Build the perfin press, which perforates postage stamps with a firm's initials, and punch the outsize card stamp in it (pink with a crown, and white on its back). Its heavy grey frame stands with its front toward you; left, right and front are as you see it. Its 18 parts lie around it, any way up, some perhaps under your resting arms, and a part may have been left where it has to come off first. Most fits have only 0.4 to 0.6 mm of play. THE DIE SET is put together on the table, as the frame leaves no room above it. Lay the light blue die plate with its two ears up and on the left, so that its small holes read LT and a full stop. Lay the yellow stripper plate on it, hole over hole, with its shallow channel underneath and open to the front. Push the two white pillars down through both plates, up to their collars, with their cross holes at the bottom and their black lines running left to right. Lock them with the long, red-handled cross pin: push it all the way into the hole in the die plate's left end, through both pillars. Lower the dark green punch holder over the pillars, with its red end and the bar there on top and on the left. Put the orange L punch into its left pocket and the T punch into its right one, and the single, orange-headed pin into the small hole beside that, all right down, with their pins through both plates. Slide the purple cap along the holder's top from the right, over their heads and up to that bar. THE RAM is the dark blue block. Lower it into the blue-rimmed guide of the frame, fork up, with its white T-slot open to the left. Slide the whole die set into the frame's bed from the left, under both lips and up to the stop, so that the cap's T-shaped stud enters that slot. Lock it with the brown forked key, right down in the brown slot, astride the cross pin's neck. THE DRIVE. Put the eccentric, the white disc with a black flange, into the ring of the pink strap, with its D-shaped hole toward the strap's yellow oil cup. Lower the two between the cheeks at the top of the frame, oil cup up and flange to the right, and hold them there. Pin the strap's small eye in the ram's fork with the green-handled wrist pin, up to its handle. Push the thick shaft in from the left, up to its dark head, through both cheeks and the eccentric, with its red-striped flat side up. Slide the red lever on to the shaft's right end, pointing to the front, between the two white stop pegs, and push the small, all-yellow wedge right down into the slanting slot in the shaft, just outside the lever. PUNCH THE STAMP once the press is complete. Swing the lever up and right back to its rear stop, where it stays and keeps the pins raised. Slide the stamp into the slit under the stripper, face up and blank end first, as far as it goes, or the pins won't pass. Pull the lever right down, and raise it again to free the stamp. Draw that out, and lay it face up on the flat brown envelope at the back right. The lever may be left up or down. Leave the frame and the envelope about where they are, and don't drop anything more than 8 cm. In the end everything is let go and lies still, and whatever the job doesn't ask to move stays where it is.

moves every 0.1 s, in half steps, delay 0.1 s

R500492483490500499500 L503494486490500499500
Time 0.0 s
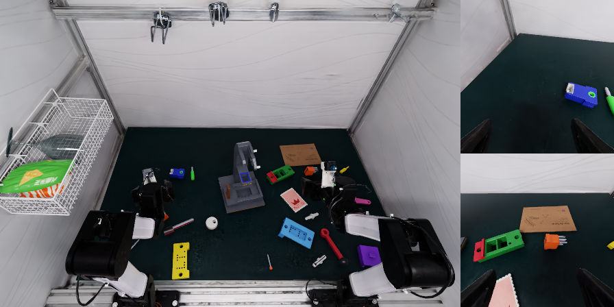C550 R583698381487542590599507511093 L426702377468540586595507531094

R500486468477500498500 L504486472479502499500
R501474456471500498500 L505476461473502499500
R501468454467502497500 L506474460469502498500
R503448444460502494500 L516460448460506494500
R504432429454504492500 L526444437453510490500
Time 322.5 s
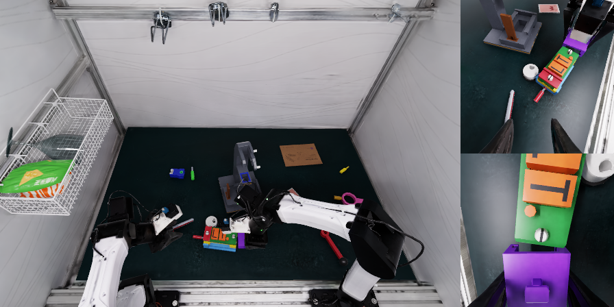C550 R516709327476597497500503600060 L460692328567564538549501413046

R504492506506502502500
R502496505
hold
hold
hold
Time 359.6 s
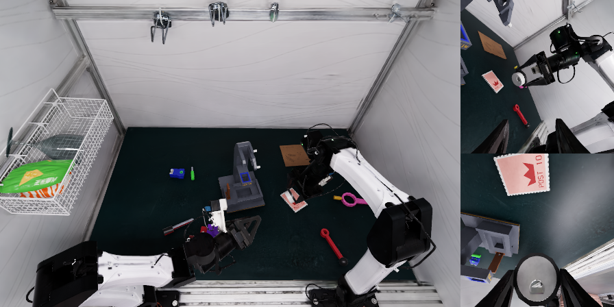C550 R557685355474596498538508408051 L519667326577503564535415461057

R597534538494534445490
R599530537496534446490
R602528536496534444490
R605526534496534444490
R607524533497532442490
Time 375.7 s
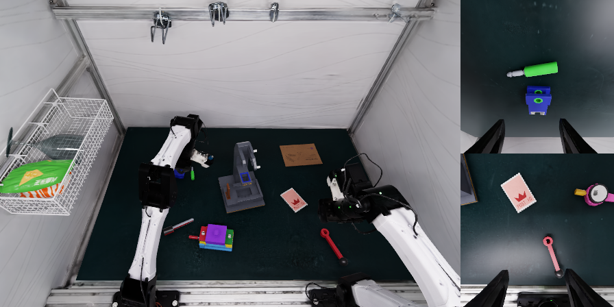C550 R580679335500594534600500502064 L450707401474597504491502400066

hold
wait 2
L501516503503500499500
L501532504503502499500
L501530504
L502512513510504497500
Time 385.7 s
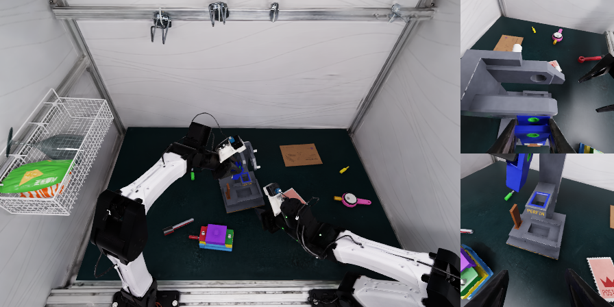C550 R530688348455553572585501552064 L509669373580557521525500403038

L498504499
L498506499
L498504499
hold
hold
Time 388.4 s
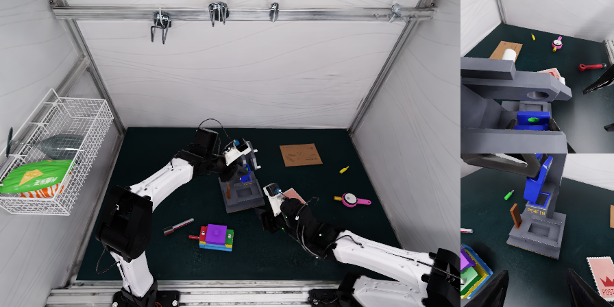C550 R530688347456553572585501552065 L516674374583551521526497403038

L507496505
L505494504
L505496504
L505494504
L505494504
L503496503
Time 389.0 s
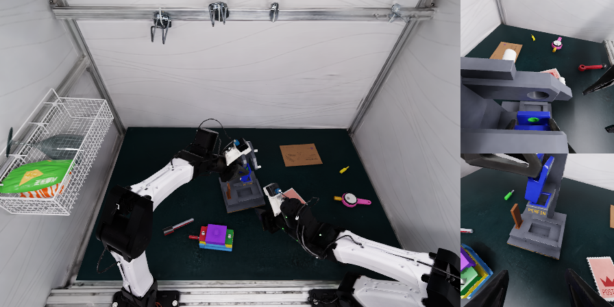C550 R530688347456553572585501552065 L516674374584551521526497403038

L504496501
L504494501
L503494503
L503496503
L503496503
L502496501
L502496501
L502496501
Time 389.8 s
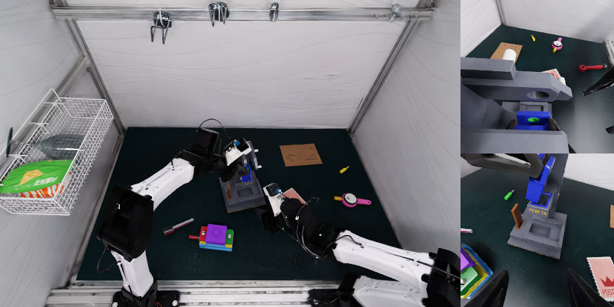C550 R530688347456553572585501552065 L516674375584551521526498403038

L502494501
L500492500502502507490
L498490499500502513490
L497488497499502521490
L489486494498500523490
L484488492500500519490
L480492491499500515490
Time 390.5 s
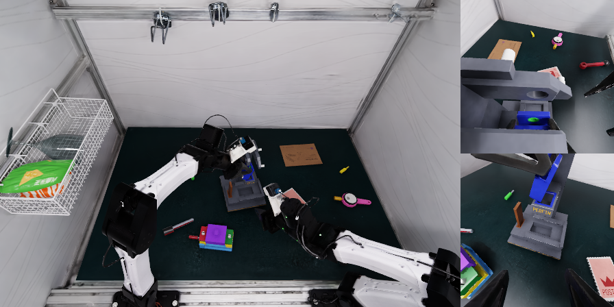C550 R530688347456553572585501552065 L518673375579558519525499403038

L484492492501500509490
L486492493
L487490493
L487490493
L489492494
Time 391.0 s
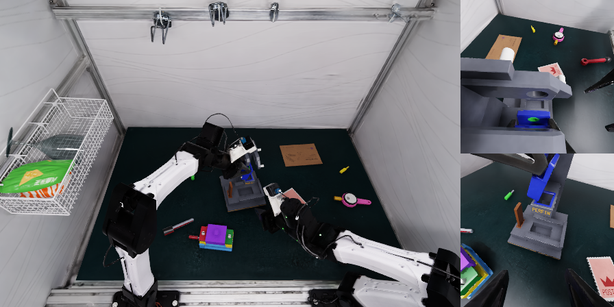C550 R530688347456553572585501552065 L517673375578560519525499403038

L491492495
L491492495
L493492495
L503488499
L504488499500500494490
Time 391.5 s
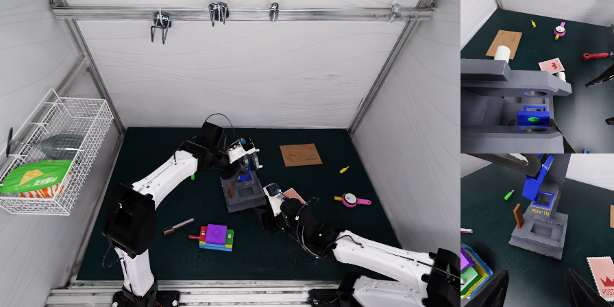C550 R530688347456553572585501552065 L515673374575563520525501403038

L505488498498500493490
L505488498498500493490
L503488497498500493490
L503488499500500494490
L503488499500500494490
L505490498
L503490499
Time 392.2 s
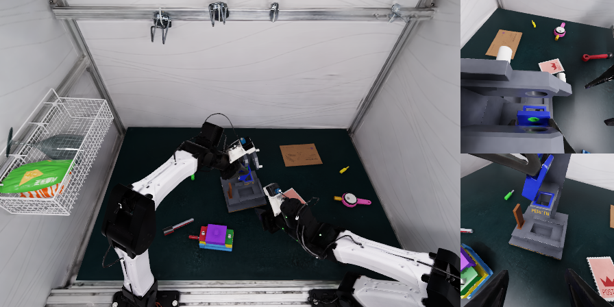C550 R530688347456553572585501552065 L515673374576563520526499403038

L504492499504502495490
L504492501503504497490
L504494501
L504494501
L504494501
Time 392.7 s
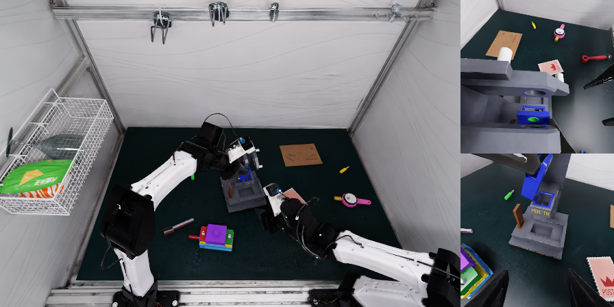C550 R530688347456553572585501552065 L515673374576562520526499403038

L504494501
L504496501
L504496501
L504496501
L504496501
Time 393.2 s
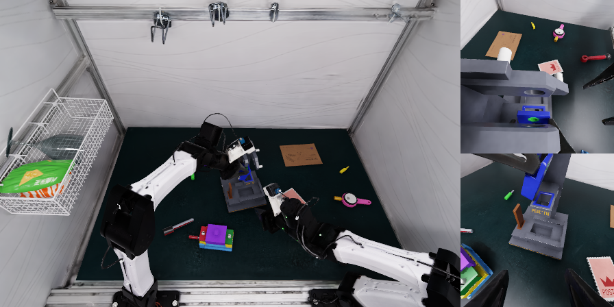C550 R530688347456553572585501552065 L515673374576562519525499403038

L504496501
L499496504501500498490
L494498506499498497490
L494498506
L495500507
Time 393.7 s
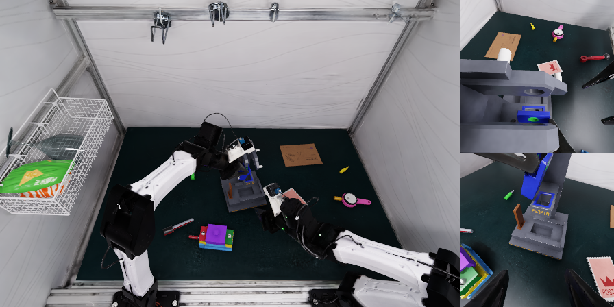C550 R530688347456553572585501552065 L515672374577561519524499403038

L495502509
L495502509
L495502509
L495502509
L495502507
L495502507
L495502507
L495502507
L495502507
L495502507
L495502507
L496504505
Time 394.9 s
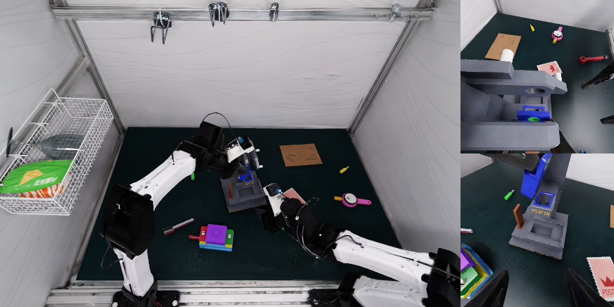C550 R530688347456553572585501552065 L515672374578560519524499403038

L497504503
L497504503
L497504503
L497504503
L497504503
L497504503
L497504501
L497504501
L498504499
L498504499
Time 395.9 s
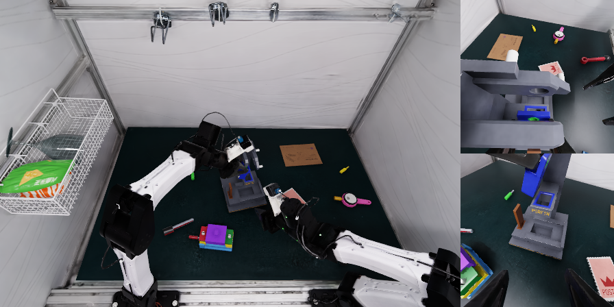C550 R530688347456553572585501552065 L515672375578560520525499403038

L499504497
L499504497
L499504497498500499490
L501504498
L501504498
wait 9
L501502498503500484490
L503502499506500470490
L505500498509500461490
L508498496508500458490
L511500493504502463490
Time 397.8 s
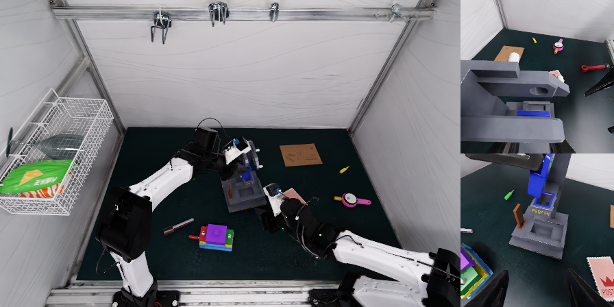C550 R530688347456553572585501552065 L516672375587544523525502403038

L513502492502502469490
L513504492501502473490
L508504494498500480490
L506506496498502489490
L504508495495502496490
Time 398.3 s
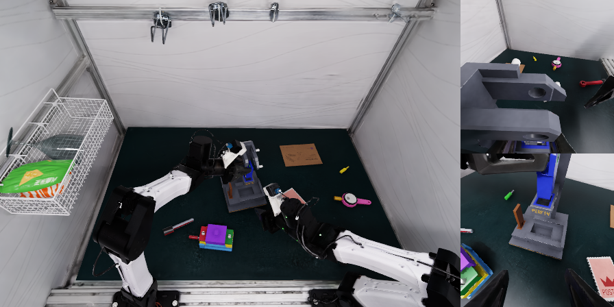C550 R530688347456553572585501552065 L518671375592529525526501404038

L504508495
L504508495
L504510495
L504508495
L504508495
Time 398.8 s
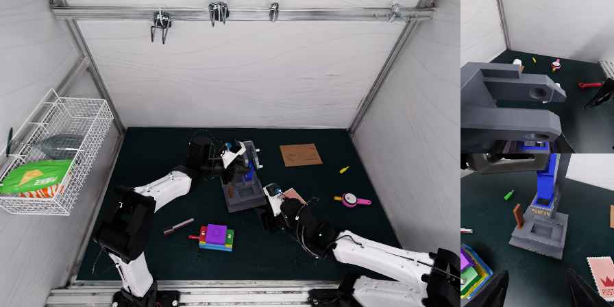C550 R530688347456553572585501552065 L518671375593528525526499404038

L504508495
L503508497
L501508496
L501508496
L501508496
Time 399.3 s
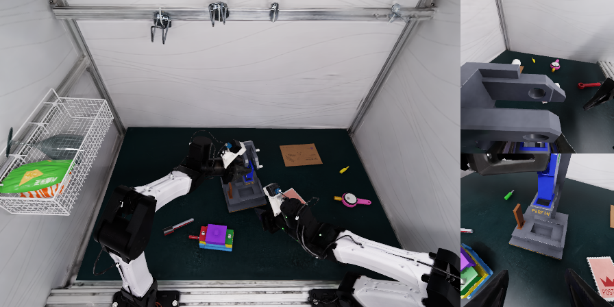C550 R530688347456553572585501552065 L518671375593527524526499403038

L501508496
L501508496
L501508496
L501506496
L501506498
L498506499
L498504499
L498504499
L497504501
L497504501
L497504501
L497504501
L497504501
L497504503
L497504503
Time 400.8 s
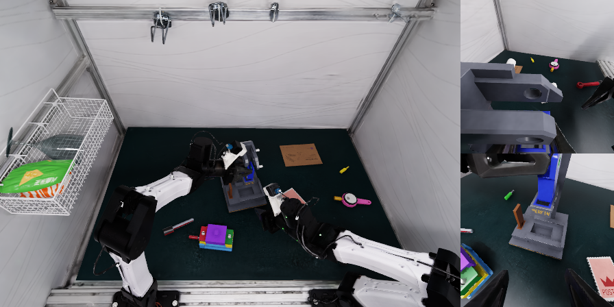C550 R530688347456553572585501552065 L519671374593528523525499403038

L492506504
L488510504499496502490
L488510504
L488510504
L488508504
L488508504
L490506503
L492502504
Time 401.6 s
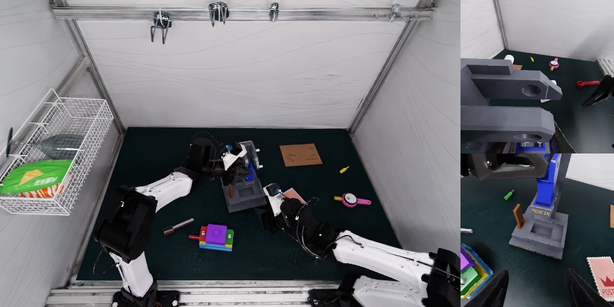C550 R530688347456553572585501552065 L518673374593528523524499403038

L494500504
L494498504
L497498503
L497498503
hold
